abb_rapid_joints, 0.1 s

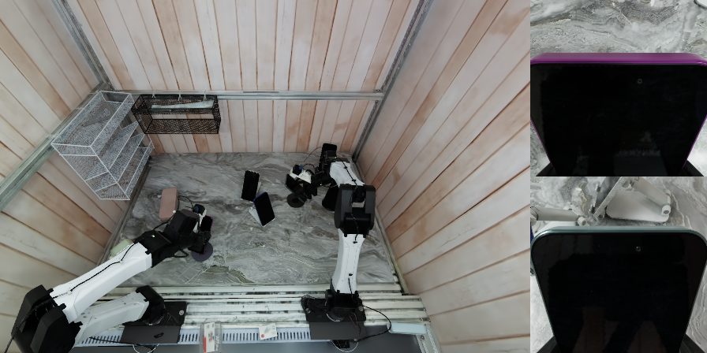R joints -3 126 102 -59 -47 -81, 454 -212 101, 13 73 -67, 98 -18 -1, 71. L joints -34 61 37 -32 -11 -12, 242 175 108, 55 -16 -82, -32 -95 -3, 72. Camera -128 -63 888, 64 -1 -77, -2 -100 0
T_ROB_R: MoveAbsJ [-3.3,126.2,102.3,-59.4,-46.9,-81.0], vmax, fine, tool0;
T_ROB_R: g_MoveTo 71.1;
T_ROB_L: MoveAbsJ [-34.0,60.5,37.0,-32.4,-10.6,-12.3], vmax, fine, tool0;
T_ROB_L: g_MoveTo 71.5;

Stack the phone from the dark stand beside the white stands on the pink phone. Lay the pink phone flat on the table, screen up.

T_ROB_R: MoveAbsJ [-3.2,126.3,101.8,-59.9,-47.9,-80.8], vmax, fine, tool0;
T_ROB_R: g_MoveTo 30.1;
T_ROB_L: MoveAbsJ [-34.2,61.1,36.9,-31.0,-10.5,-12.3], vmax, fine, tool0;
T_ROB_L: g_MoveTo 30.3;
